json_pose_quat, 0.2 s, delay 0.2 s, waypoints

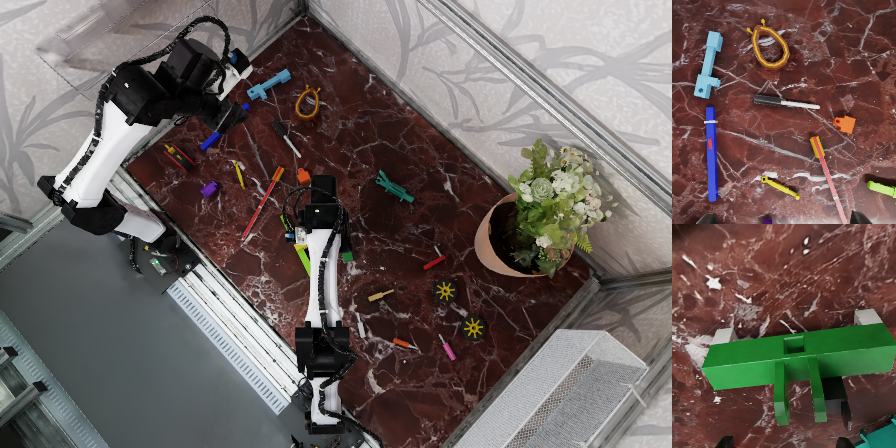R 329 -20 102, 19 -14 -97, 65 76 2, 46. L 330 306 325, 50 -1 -86, 0 -100 1, 60. Camera 179 -152 1166, 15 15 -98, 71 -70 0
{"right": {"position": [0.329, -0.020, 0.102], "rotation": [0.115, 0.342, 0.932, -0.034], "gripper": 0.046}, "left": {"position": [0.330, 0.306, 0.325], "rotation": [0.003, 0.965, -0.001, 0.261], "gripper": 0.060}}

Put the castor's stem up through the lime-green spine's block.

{"right": {"position": [0.311, -0.033, 0.116], "rotation": [0.083, 0.513, 0.854, -0.009]}, "left": {"position": [0.329, 0.306, 0.325], "rotation": [-0.001, 0.964, -0.002, 0.264]}}
